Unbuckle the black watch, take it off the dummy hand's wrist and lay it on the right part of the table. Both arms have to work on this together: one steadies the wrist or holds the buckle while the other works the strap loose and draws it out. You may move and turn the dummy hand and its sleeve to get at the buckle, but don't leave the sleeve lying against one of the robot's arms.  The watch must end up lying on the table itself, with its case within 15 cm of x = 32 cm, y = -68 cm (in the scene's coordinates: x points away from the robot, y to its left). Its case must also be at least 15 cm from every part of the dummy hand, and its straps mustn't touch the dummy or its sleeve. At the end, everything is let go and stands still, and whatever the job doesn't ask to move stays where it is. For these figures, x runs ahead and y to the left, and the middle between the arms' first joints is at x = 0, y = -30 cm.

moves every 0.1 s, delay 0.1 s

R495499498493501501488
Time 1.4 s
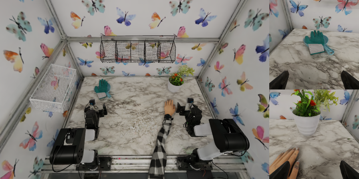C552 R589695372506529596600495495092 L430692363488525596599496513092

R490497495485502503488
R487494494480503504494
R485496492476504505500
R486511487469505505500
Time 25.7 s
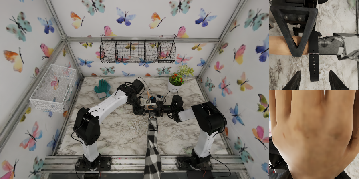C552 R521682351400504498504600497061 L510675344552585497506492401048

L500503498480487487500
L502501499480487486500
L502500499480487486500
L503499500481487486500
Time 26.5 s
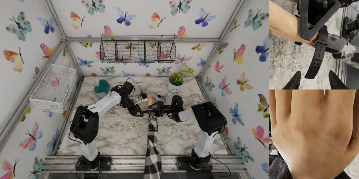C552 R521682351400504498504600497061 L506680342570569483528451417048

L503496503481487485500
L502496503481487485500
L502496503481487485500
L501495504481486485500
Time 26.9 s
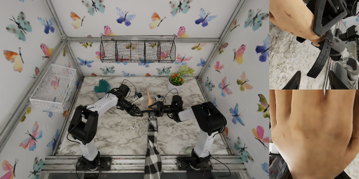C552 R520682351400504498504600498061 L505682341580557482533433434048

L501495504482486485500
L501494505482486485500
L501494507482487485500
L501493508483487485500
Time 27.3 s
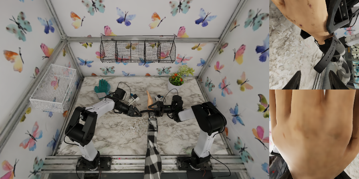C552 R520682351400504498504600498061 L504684340588545484534417455048

L501494508483487485500
L500493507483487485500
L500491509484487485500
L500490511484486485500
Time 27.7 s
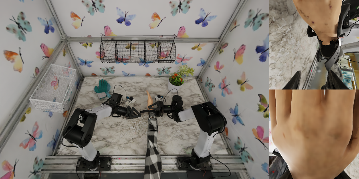C552 R520682351400504498504600498061 L503686339594532490530407479048

L500489511485486485500
L499488511486486485500
L500486511492491488500
L501487512497495491500
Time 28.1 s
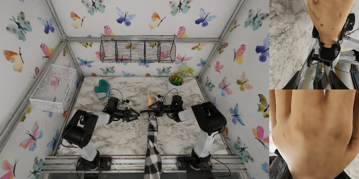C552 R520682351400504498504600498061 L502687339598521500521402502048

L502490511501497494500
L501497507501499497500
L500501505
L500503504
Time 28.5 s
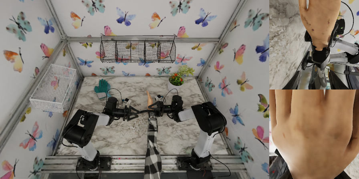C552 R520682351400504498504600498061 L502683341599515503515401503049

L500503503
L500501502
hold
hold
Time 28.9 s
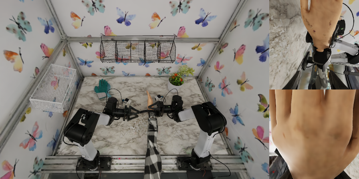C552 R520682351400504498504600498061 L502684342599515503515401503049

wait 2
L509492500
L518483499
L523480500
L523480500
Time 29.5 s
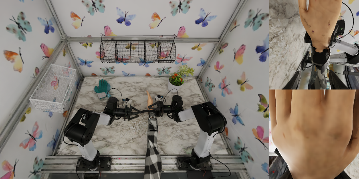C552 R520682351400504498504600498061 L504683342599515502515401503049

L518483502500497500500
L514486503500496500500
L511488504501496500500
L510487504502497500487
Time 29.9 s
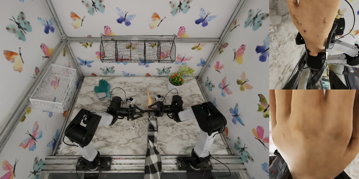C552 R520682351400504498504600498061 L509680341599515501515401505049

L510486505503497499487
L512485504503498499492
L512486503502498499500
L511487503503498499500
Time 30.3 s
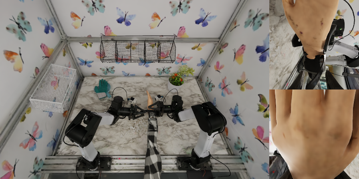C552 R520682351400504498504600498061 L512679341599515501515401505037

L508489504502497500463
L505491504502497500463
L504491504502498500485
L503492503
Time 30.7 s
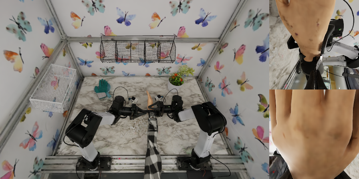C552 R520682351400504498504600498061 L513678341599515502515401505002

L503492503
L503493502
L502494501
L501495501
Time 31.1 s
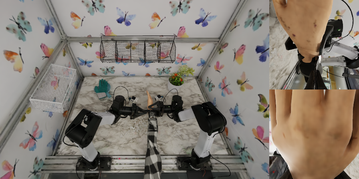C552 R520682351400504498504600498061 L514677342599515502515401504002

L500497501
hold
hold
hold
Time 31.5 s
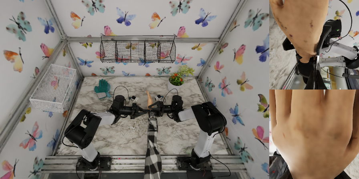C552 R520682351400504498504600498061 L514676342599515503515401504002

R501501500501499493490 L497504499
R501503500501499485490 L493508497
R502502499501500479490 L491512497
R503504497502501476490 L490517495
R504512494500501473490 L490523494
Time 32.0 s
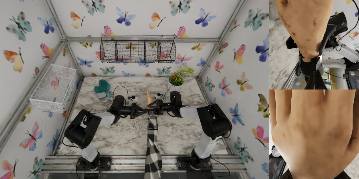C552 R520680353401515497515599500061 L514677342599515505515401503002

R506519490497500471490 L491527493
R508519489496500471490 L493530493498503500498
R509515488497500471490 L494530492499503500498
R508509488497499479490 L489521492499503502498
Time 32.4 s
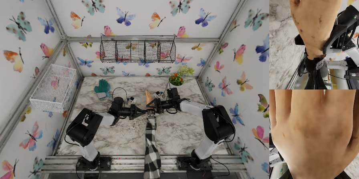C552 R519684354408540499540592500061 L512681342599515506515401503002

R507504489498499487490 L484513492499503504498
R507501490498499494490 L484510493499502504498
R505498491498499497490 L486507494498502506498
R505495493 L487508496497501507498
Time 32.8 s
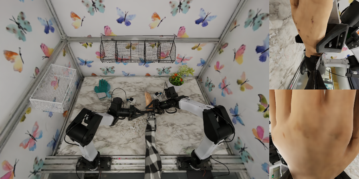C552 R519687352415552498552585501061 L510682341599516504516401501002

R505494494 L488506497497500507498
R505494495 L487505498497500507498
R504497496 L486506499496499508498
R504501497 L485508500495499508498
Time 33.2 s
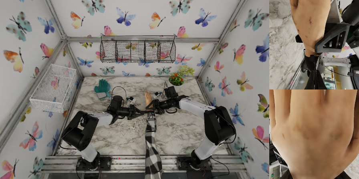C552 R519685351415552497552585501061 L510679340598520502520402499002

R504503498 L486511500495498507498
R504504499 L486513500495498505498
R505504500 L487513501496497504498
R505504501 L488511502496497503498
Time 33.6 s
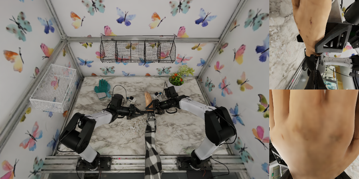C552 R519684350415552496552585501061 L509678340597524501524403499002

R505504501 L488511502496497503498
R505504501 L488511503496497503498
R505504502 L488511503496497503498
R505504502 L488511503496497502498
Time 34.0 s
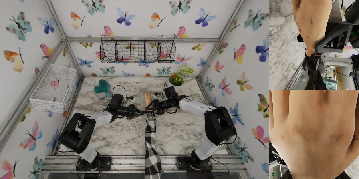C552 R519684350415552496552585501061 L509678340597525501525403499002

R505504502 L488511503496497502498
R505504502 L488511503496497502498
R505504502 L489511502496497502498
R505504502 L489511502496497502498
R505504502 L489511502496497502498
R505504502 L489511503496497502498
R505504502 L488505502496497508498
R505504502 L488498502496497514498
R506504502 L487493502495496519498
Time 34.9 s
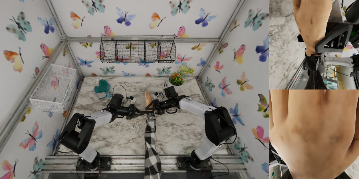C552 R519684350415552495552586501061 L509678340596527500527404498002

R506506501 L487493501495496522498
R508511500498502497490 L491495500496496524498
R509514500497503496490 L494495500497496525498
R509516500497503495490 L497493500497496524498
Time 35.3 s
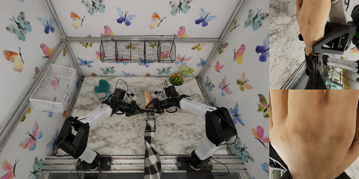C552 R518681350413549495549587503061 L509672340590544500544410500002

R509516501497503495490 L498492501498496524498
R509518501497503494490 L500492503498497523498
R509520501497503494490 L501491504498497522498
R508519501497503494490 L504491503498497519498
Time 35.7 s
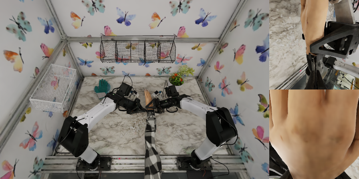C552 R518680350412547495547588503061 L511668340577564500564423501002

R506519500497503494490 L507489502499497516498
R505517500497502494490 L509487502499497512498
R504515500498502494490 L512484503500497510499
R502511501498501496490 L514483503500497509499
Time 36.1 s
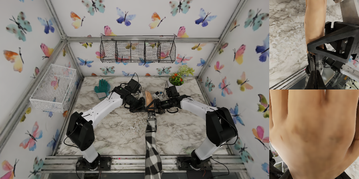C552 R520682350413549495549587502061 L514668340563578499578437501002

R501509501499501497490 L517480503501497508499
R500508500 L519481503501497503499
R499505500 L520481502502498498499
R498504499 L522481502502499495499
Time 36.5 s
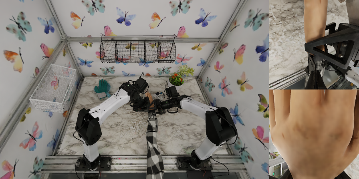C552 R521684350414551496551586501061 L517669340551586499586449503002

R498502499 L526480502503500493499
R498500499 L529479503503500492499
R497498499 L530479503504500490499
R496496499 L532481503504500489499
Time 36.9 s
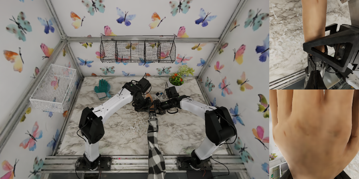C552 R521686351415553497553585501061 L519670341547588499588453506002

R496495499 L533483503504501489499
R496494499 L533482503505502488499
R496493499 L533484503504502488499
R496492499499499503490 L533485503504502488499
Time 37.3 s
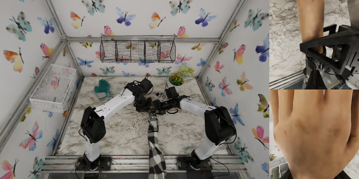C552 R521687351416554497554584500061 L521671341546589499588454506002

R496492499499499503490 L535487503504502488499
R496492499499500503490 L534486503504502488499
R497492500500500503490 L533488503504502488499
R497492501500500503490 L533490503504502488499
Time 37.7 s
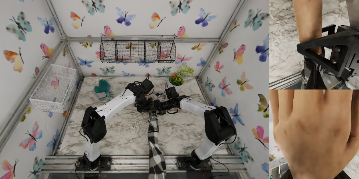C552 R522687351416555497555584500061 L522672341547588499588453506002

R497492501500500503490 L533492503504502488499
R497492501 L533493503504502488499
R497493501 L532493503504502488499
R497493501 L532493503504502488499
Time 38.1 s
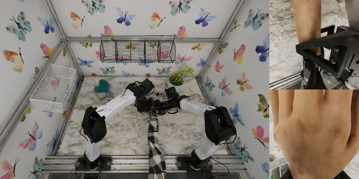C552 R522687351416555497555584499061 L522672341547588500588453506002

R497493501 L532493502504502489499
R497493500501499503490 L531493502503502489499
R497493500501499503490 L531493502503502489499
R496493500501499503490 L530493502503503489499
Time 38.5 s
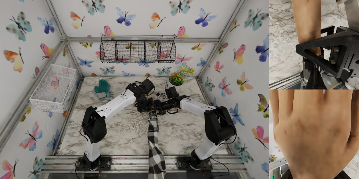C552 R522687351416555497555584498061 L523672341547588501588453507002

R496493500501499503490 L530493501503503489499
R496493500501499503490 L530493501503503489499
R496493500501499503490 L530493501503503489499
R496493500501498503490 L530493501503503489499
R496493500502498503490 L530493501503503489499
R496493500502498503490 L530493501503503489499
R496493500502498503490 L530493501503503489499
R496493500502498503490 L530493501503503489499
R496493500502498503490 L530493501503503489499
R496493499502498503490 L500500500500500500499
R496493499502498503490
R496493499502498503490
R496493499502498503490
R496493500502498503490 L501495499
R496494500502498502490 L500490499501501498499
R496494500502498502490 L500484499501502497499
R497494500 L500480499501502496499
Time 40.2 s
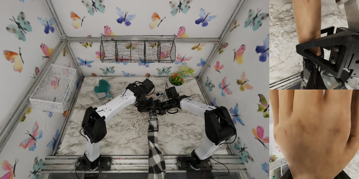C552 R522687351416554497554584497061 L523671341546589501588454507002

R498495501 L500476499502503495499
R500498501 L500474500502503494499
L501472499503504494499
R502502501 L502469499503504493499
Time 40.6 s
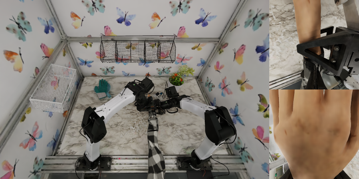C552 R520684351414551496551586497061 L521669341546589501589454508002

R503504501502500498490 L504472499503505492499
R503506501502501497490 L506475499504505492499
R504509501502501496490 L508479499503505492499
R504510500502501496490 L508479499503505492499
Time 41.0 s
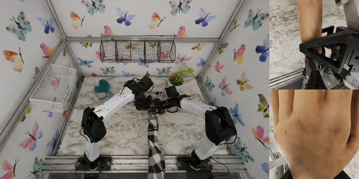C552 R520683351413549496549587498061 L520667341545589501589455508002

R504510500501501496490 L508479499503505492499
R504509500501501497490 L508479499503505492499
R504510499500501497490 L509481498503504492499
R504512499499501496490 L509483498503504492499
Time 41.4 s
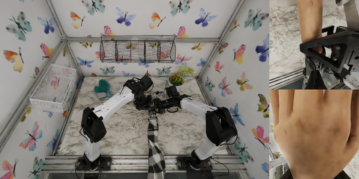C552 R520682351413549497549587500061 L520666342545589501589455507002

R504513498498500496490 L509485498502503492499
R504512498498500496490 L509485498502503492499
R503512498498500496490 L508485498502503493499
R503512498498500496490 L508486498502503493499
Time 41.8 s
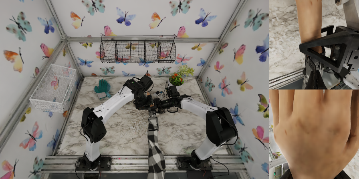C552 R520681351413549497549587501061 L520665342546589501589454506002

R503512498498501496490 L508486499502502493499
R504512499498501496490 L507487499502502494499
R504513499498501496490 L507487499502502494499
R504513499498501496490 L506488499502502495499
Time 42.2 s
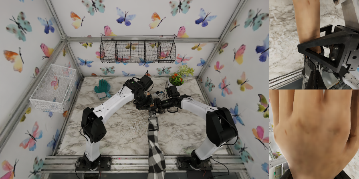C552 R520681351413549497549587501061 L520665341547588500588453506002

R503513499498501496490 L505489499502501495499
R503514499498501496490 L505489499502501496499
R503514499497501496490 L504490500502501496499
R504516499497501495490 L504492500502501497499
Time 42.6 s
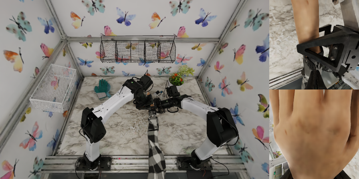C552 R520680351412548497548588502061 L520664341548588500588452505002

R504518499497501495490 L504493500502501497499
R504518500497501494490 L504494501502501497499
R504518500497501494490 L504494501502501497499
R505519500496501494490 L504495501
